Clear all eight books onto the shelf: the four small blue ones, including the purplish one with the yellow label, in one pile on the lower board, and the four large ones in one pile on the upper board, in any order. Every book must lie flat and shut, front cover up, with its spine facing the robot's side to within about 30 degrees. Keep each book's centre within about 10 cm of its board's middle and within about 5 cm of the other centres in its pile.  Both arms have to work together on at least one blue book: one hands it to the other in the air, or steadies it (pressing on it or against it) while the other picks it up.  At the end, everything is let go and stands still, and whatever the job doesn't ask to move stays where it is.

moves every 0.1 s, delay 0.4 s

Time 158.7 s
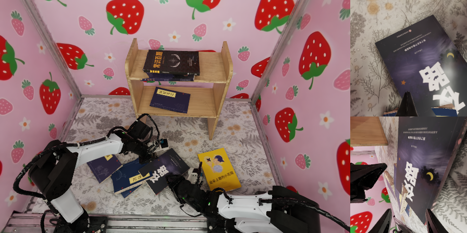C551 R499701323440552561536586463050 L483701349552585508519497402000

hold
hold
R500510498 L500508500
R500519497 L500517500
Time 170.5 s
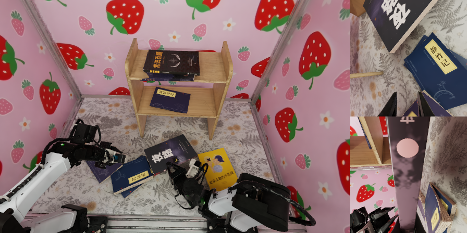C551 R498688337444517581509599486012 L447680340560575527485544412029

hold
hold
hold
hold
hold
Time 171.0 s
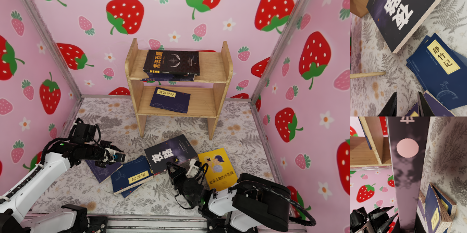C551 R498688337445517582509599486012 L447679340560575528485545412029

hold
hold
hold
R489481501501502501490
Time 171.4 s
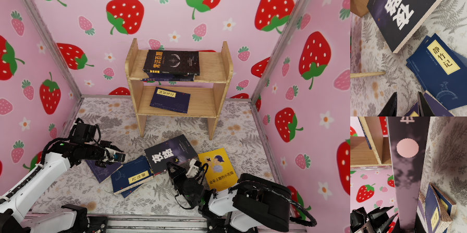C551 R498688337445517581509599486012 L447679340560575528485544412029

R479463502503505502490
R475440498504508503490
R479431495504510501490
R495431490502513497490
R506434488501515494490
R514435489501516492490
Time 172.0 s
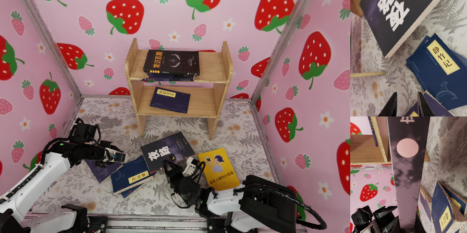C551 R491675337445510583503599490012 L447679340560575527485544411029

R518434492501516491490
R512434503501517489490
R504433512502517488490
R499435517502517487490
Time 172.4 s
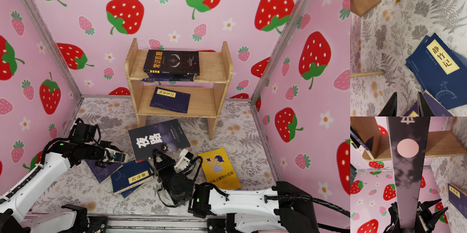C551 R487644331452501588493600495012 L447680340560575527485544411029

R495441518502516485490
R496454523501514484490
R497461530501513485490
R495483551500511485490
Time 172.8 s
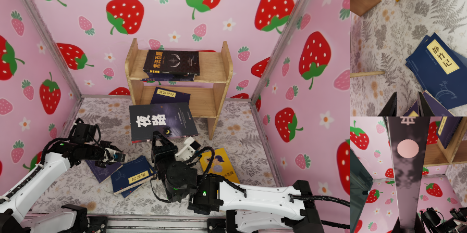C551 R489612332468496595487599499012 L447680340560575528485544411029

R489500568499509486490
R487516582497506486490
R484521587496501487490
R484525580496496489490
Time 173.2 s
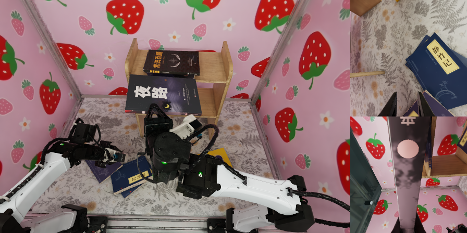C551 R491591341483494598488599504012 L447680340560575528485544411029

R486526572497494493490
R486527558497492495490
R485526550498492497490
R485518532499492499490
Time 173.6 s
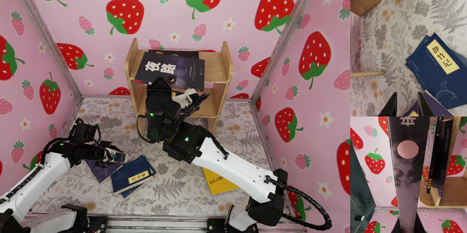C551 R494592365497496600496600504012 L447680340560575528485544411029

R486510517500493500490
R488502507500494501490
R491500504501495502490
R492501505500496501490
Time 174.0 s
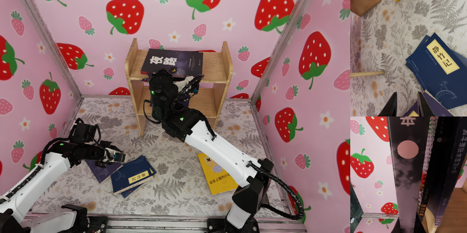C551 R494599384496499600502600501012 L447680340560575528485544411029

R492503505500497501490
R493504504
R495504503
R497503503
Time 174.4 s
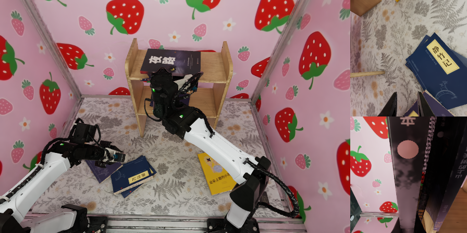C551 R493600386493499600502600501012 L447680340560575528485544411029

R499501502
hold
hold
R502498500
